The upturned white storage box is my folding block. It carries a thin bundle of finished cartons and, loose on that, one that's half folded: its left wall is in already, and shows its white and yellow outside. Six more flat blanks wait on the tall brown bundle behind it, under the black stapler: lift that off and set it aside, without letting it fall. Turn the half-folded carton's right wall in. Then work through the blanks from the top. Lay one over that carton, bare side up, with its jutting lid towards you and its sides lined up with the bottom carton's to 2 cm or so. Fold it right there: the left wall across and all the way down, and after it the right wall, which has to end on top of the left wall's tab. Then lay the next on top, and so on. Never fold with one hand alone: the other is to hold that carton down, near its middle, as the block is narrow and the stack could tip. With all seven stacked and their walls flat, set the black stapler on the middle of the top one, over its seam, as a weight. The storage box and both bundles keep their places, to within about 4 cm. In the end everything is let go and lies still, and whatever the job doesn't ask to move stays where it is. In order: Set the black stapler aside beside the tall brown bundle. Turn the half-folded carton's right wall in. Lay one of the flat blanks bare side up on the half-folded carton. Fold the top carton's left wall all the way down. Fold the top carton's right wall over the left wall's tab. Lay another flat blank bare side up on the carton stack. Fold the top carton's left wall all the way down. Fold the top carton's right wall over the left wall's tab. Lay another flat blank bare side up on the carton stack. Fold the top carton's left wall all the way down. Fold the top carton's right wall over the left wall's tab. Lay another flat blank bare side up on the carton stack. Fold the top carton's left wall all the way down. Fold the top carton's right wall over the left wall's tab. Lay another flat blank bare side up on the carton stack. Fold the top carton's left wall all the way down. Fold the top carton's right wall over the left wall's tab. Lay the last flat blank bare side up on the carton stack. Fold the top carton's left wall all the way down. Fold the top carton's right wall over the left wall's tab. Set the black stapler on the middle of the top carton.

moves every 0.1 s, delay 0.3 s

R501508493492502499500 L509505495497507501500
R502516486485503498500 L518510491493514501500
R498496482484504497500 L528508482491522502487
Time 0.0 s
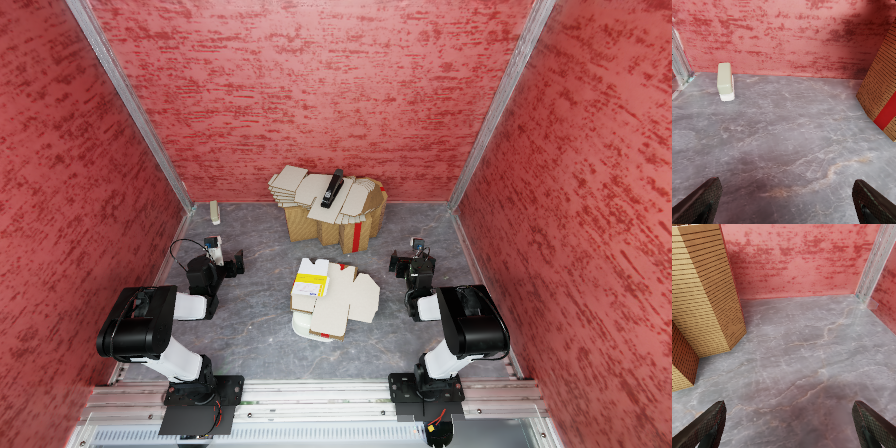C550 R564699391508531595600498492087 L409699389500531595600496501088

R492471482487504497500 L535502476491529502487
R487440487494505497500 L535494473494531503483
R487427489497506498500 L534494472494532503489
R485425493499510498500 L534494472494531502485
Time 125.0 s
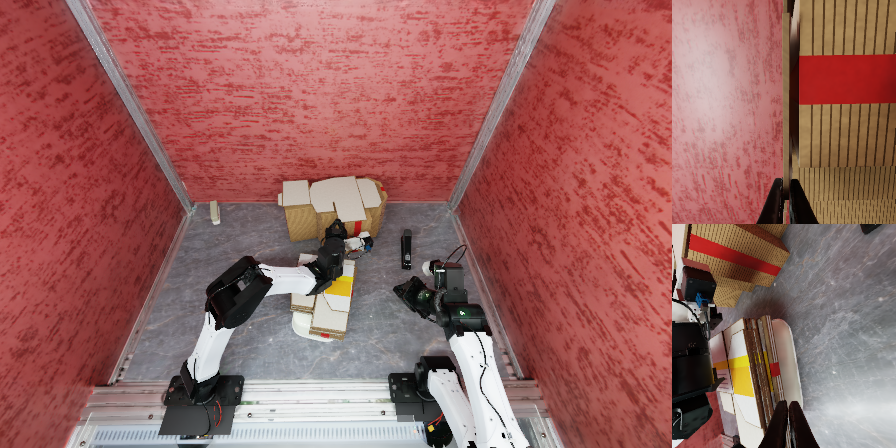C550 R544680346454567558566570472000 L502676405506502600497600498002

L489458469504504497498
L480455443504507494498
L473463421503509494498
L473471415502510494498
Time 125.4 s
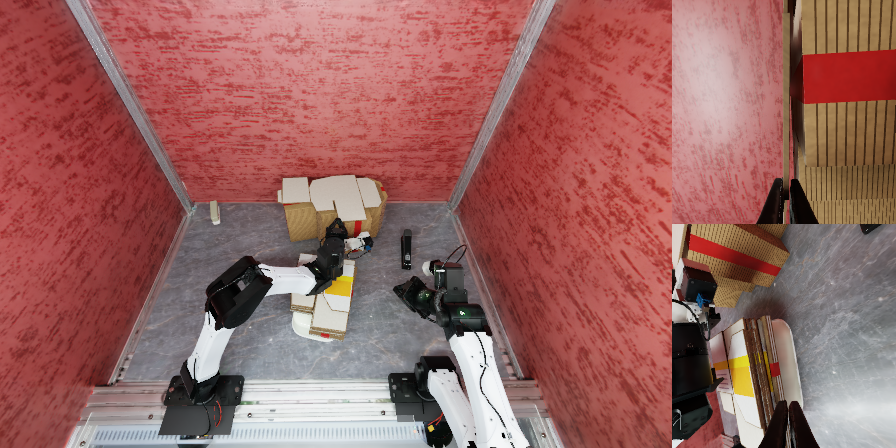C550 R544680346454567558566570472000 L501674405506501600493600500002

L471484418501509495498
L466494421499507498498
L463496423498505499498
L462496423498503499498
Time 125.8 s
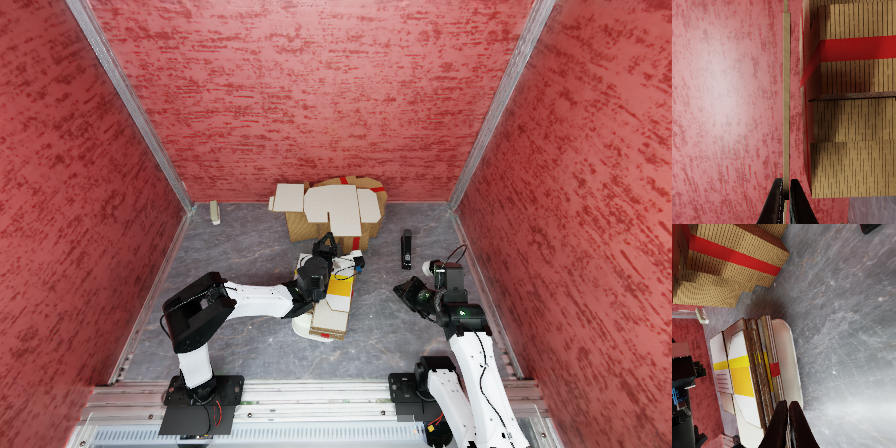C550 R544680346454567558565570472000 L495667381518501598493600501002

L461494424498503495498
L460497426498502493498
L469514436497502491498
L478530447495502489498
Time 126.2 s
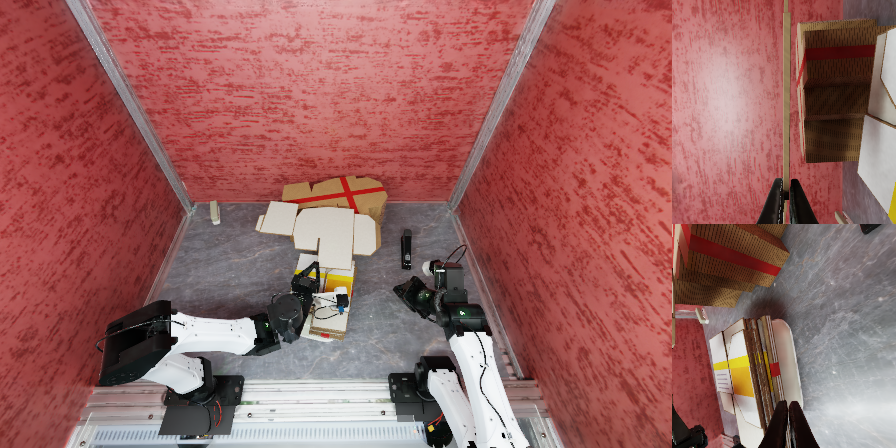C550 R544680346454567558565570472000 L486666353529501596494600501002

L489543467495501495498
L494543481497501497498
L495532494498499500498
L495524497500499503498
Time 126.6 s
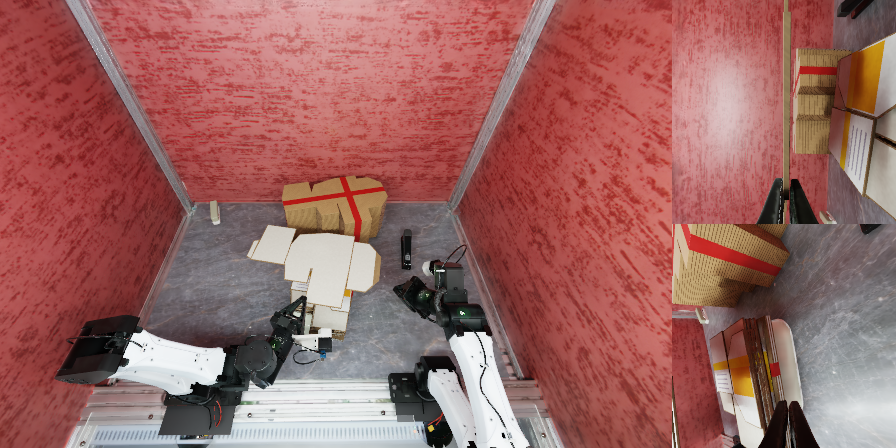C550 R544680346454567558565570472000 L480670330539501592501600499002

L496509499
L496504500
L495501500
L494500500
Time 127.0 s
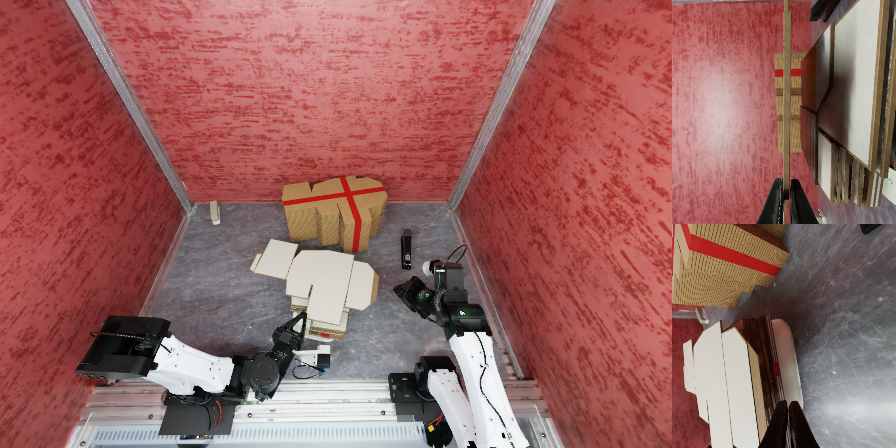C550 R544680346454567558565570472000 L480682327540504591495600497003

L494501501
L494502501
L495501500
L497499500
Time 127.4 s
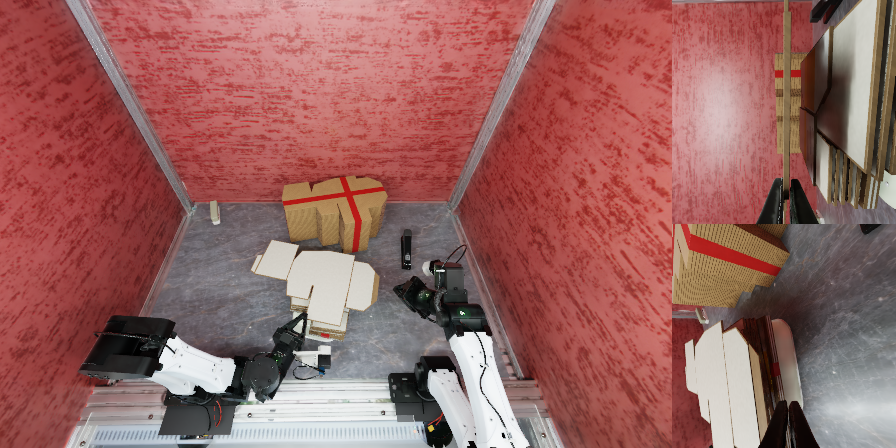C550 R544680346454567558565570472000 L480682327540504591496600497003

L498498500
L499498500
hold
hold
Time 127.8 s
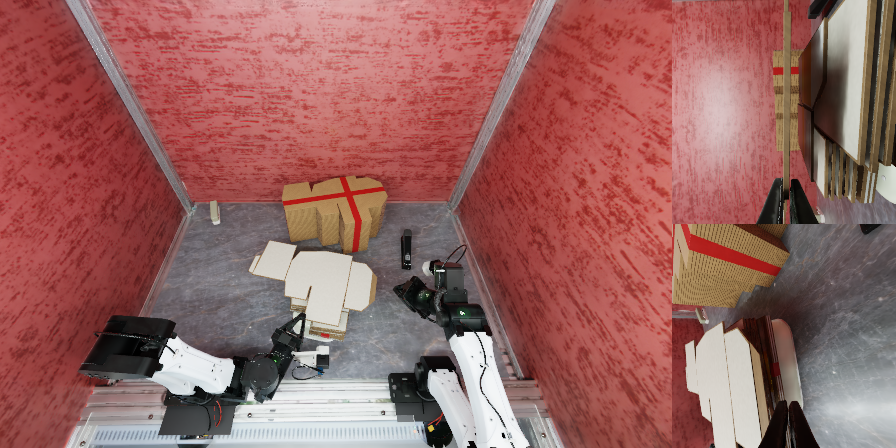C550 R544680346454567558565570472000 L479683327539504592495600498003

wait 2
L500504500499500498498
L501507500498500496498
L501514500497500496498
L502519500497500498498
L501519500497500500498
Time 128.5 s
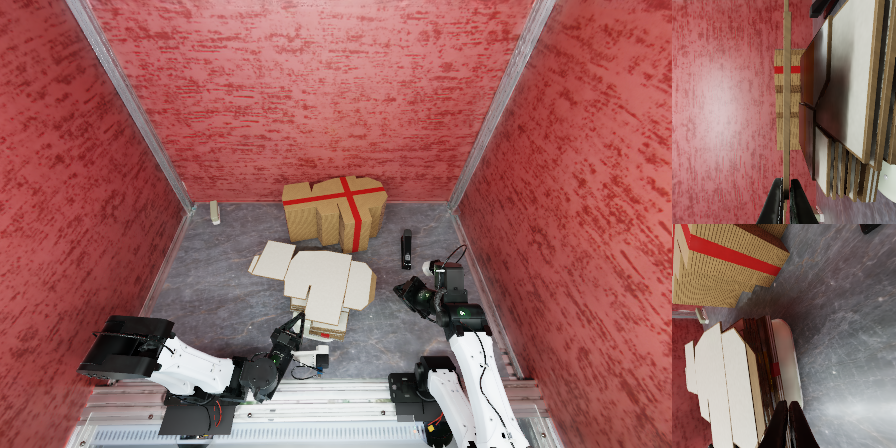C550 R544680346454567558565570472000 L479683327539504592496600497003

L501515500498500501498
L501509500499500500514
L501508501499501501508
L501507500499501500523
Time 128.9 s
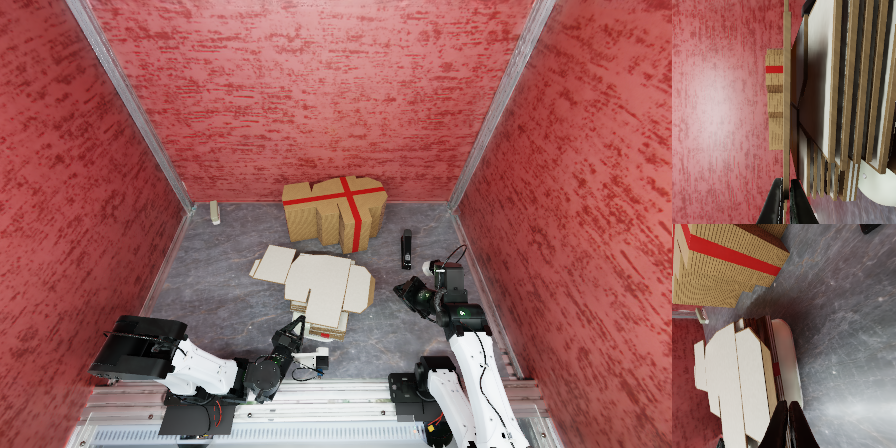C550 R544680346454567558565570472000 L478687327539506592496600495003

L501507500499501500515
L495515499498500505510
L487524498496499510500
L484527496490504511500
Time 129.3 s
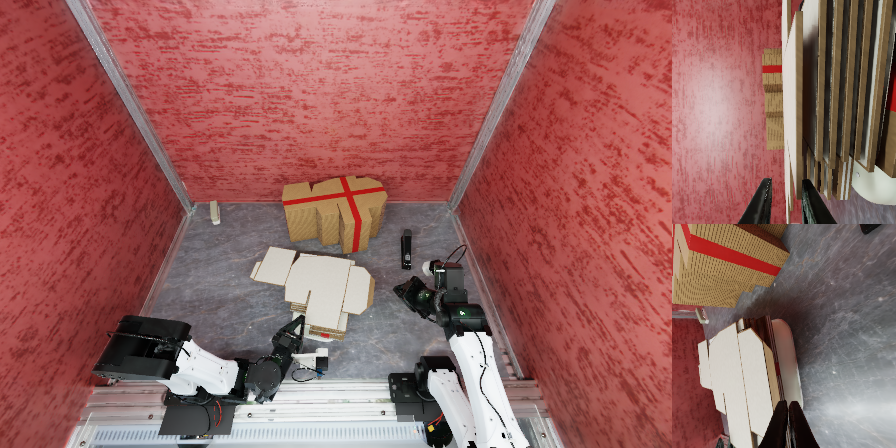C550 R544680346454567558565570472000 L478689327539506592495600495022

L483526495485508510500
L492518497474514502500
L502517498465520497500
L505506504462520491493
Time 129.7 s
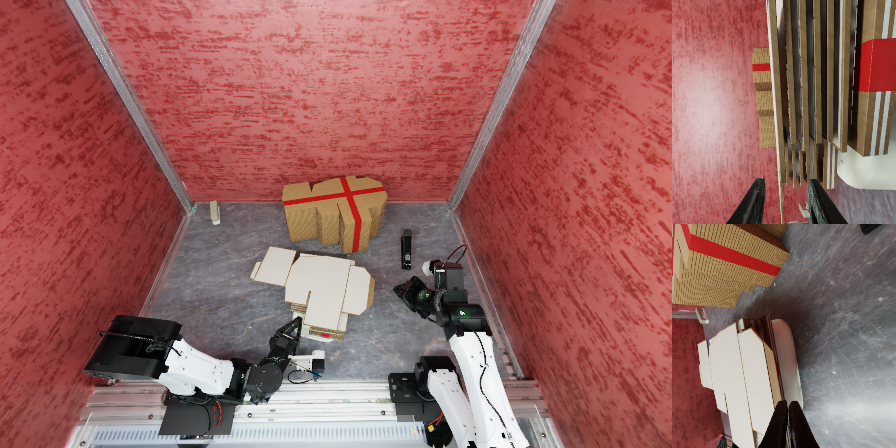C550 R544680346454567558565570472000 L475691326540512591492599490027

L511492504461521485493
L509486504465519484493
L506484505469518484500
L500490504473516486500
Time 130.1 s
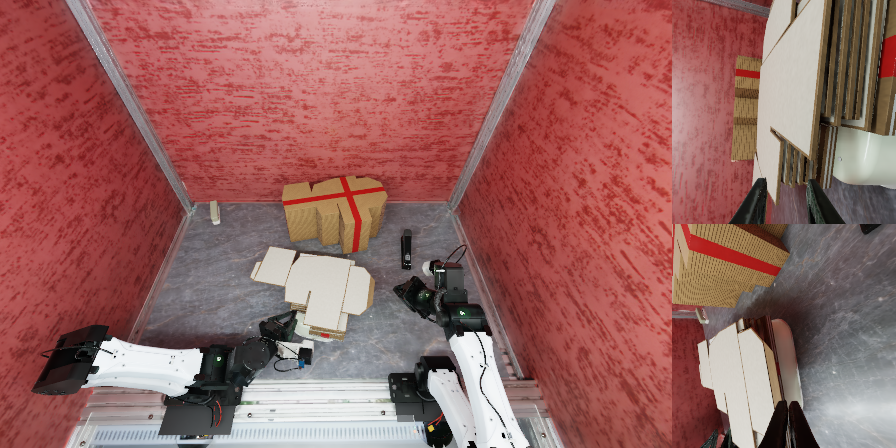C550 R544680346454567558565570472000 L472688330553528580503594465023

L495492504475515486500
L492494502478514487495
L490492502480513487495
L489491501481513486495
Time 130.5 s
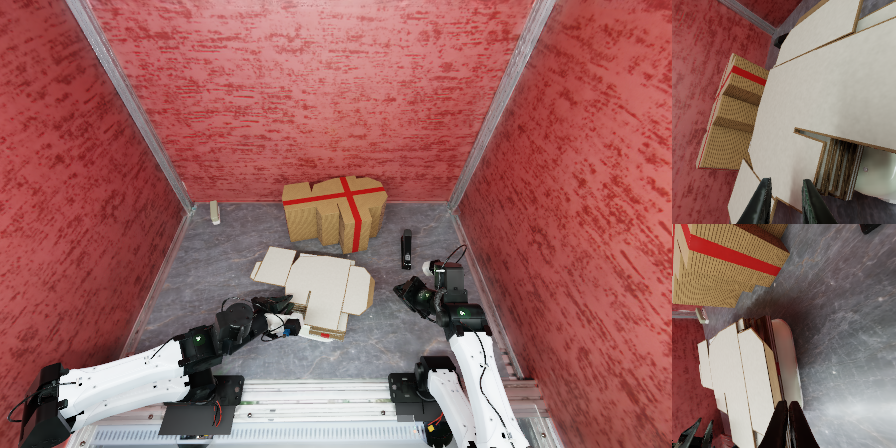C550 R544680346454567558565570472000 L469682338564536568517580442019

L488491502482513486500
L486491502481514485500
L486492502480515485500
L482495503477515484500
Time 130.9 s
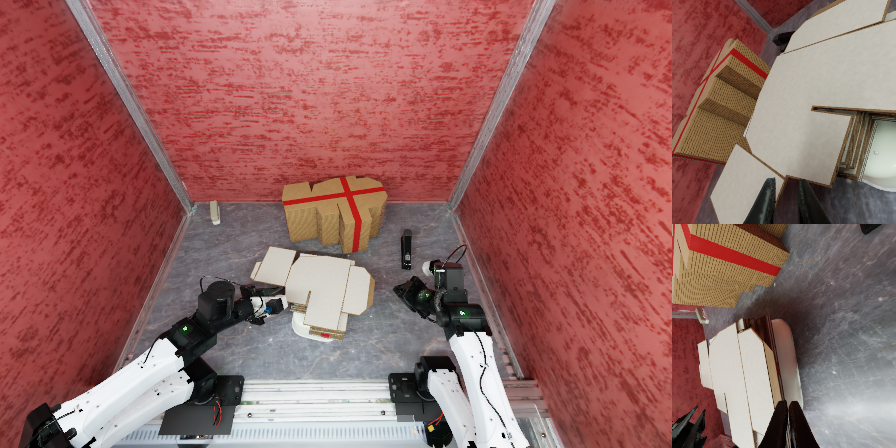C550 R544680346454567558565570472000 L461681344569539561526566429013

L478496503476515483500
L472495507473512481495
L468493510472510478495
R501499505500505500500 L464492520476508480500
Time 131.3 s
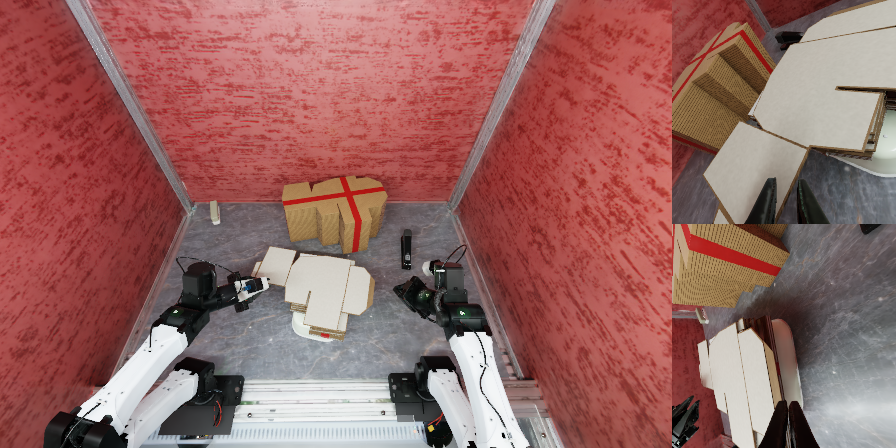C550 R544680346454567558565570472000 L451682351575541552532546417012

R502498511501511500500 L462492527482506481500
R491495514502513501500 L467514531490503486495
R482494516503514502500 L473536532496499490495
R471493515504512503500 L498540518497497491500
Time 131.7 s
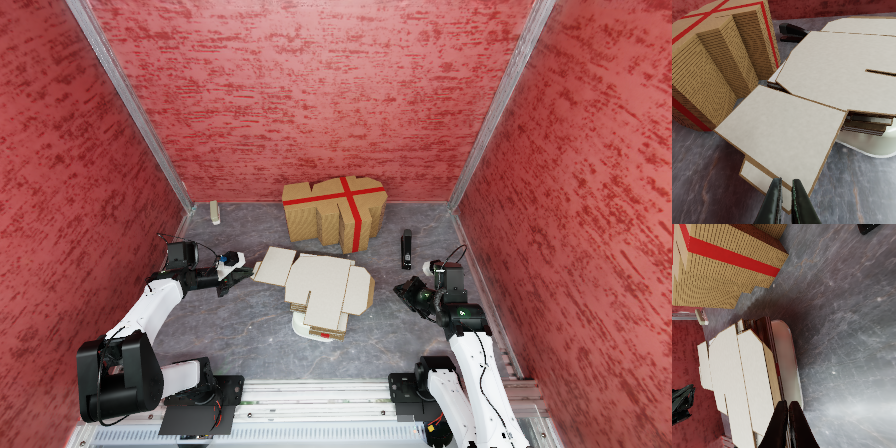C550 R544680347455567559565570470000 L436683361581543540536517408005

R467493516504512503500 L516532511498496492500
R457493516504511504500 L529514500497497492500
R449492516505510505500 L533501497497499493500
R435489515505507506500 L529492496498499495500
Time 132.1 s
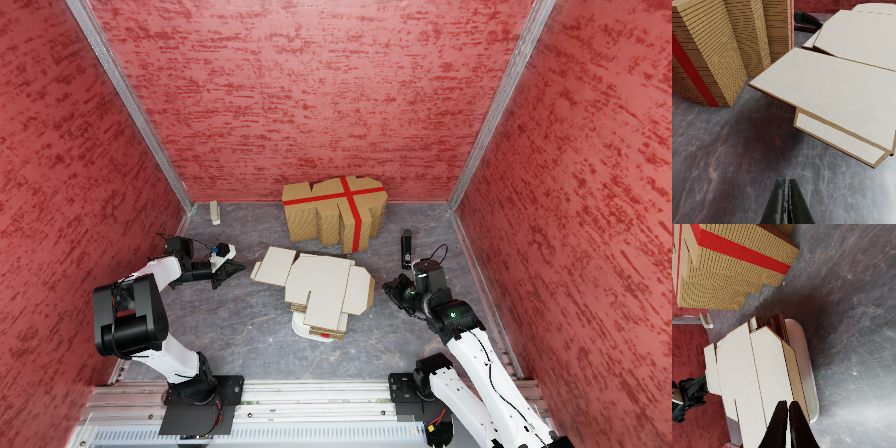C550 R535679348456566561564571469000 L429696370582542538540506408000

R424483515506505507500 L525492495499499496500
R434489513506502507500 L520497492497501497500
R449501509506500506500 L516501489496502497500
R479514504503501502500 L510500492497502497500
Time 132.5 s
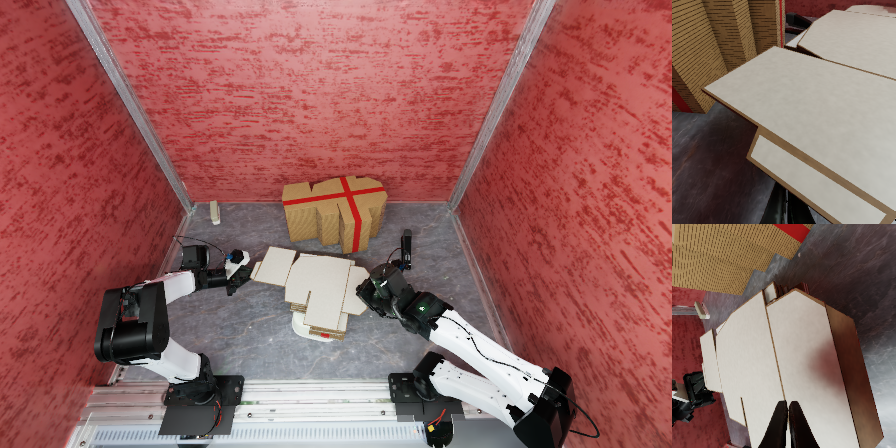C550 R515683348456569558566569469000 L439699368584539537539503408000

R497525499500501498500 L505500493497501497500
R515538488494501490500 L502498496498501498500
R526545479491500485500 L502498497498501498500
R523537481491500486500 L502499497498501498500
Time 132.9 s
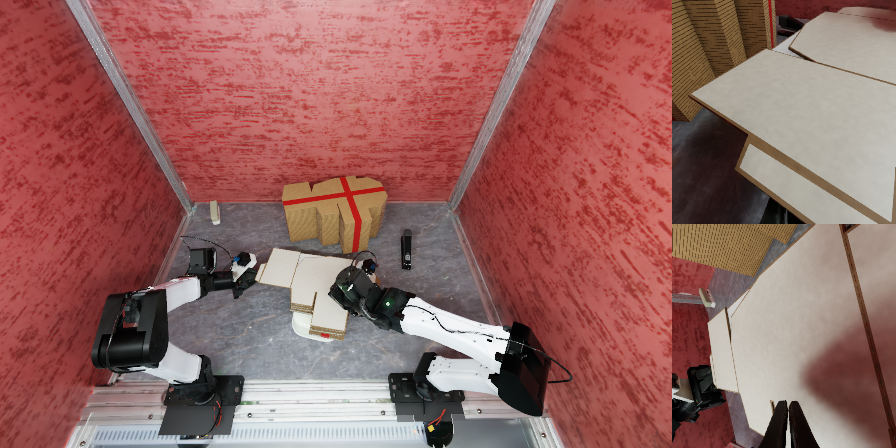C550 R500686349453567557566570472000 L444699365585539536538502408000

R523537482491500486500 L502499497498501498500
R522536483490500486500 L502499497498501498500
R522536483490500486500 L502499497498501498500
R522536483490500486500 L502499497
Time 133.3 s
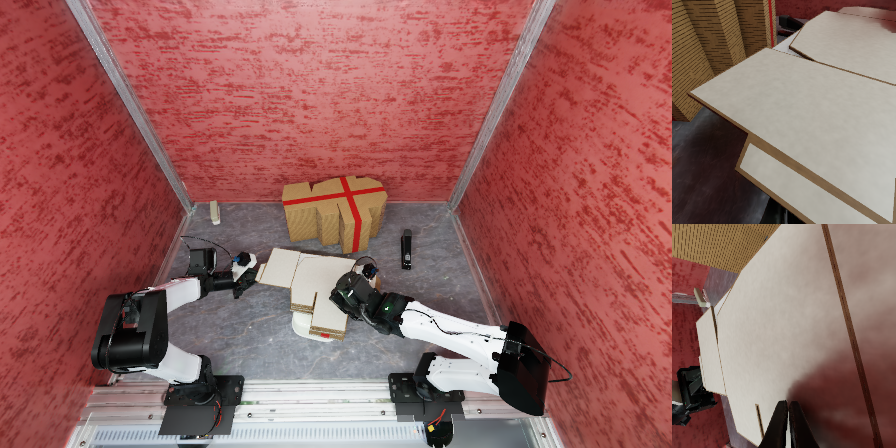C550 R501689348453567558566570472000 L444699365585539536538502408000

R522536483491499486500 L501499497
R522535483491499486500 L501499497
R522535483491499486500 L501498498
R522535483490499485500
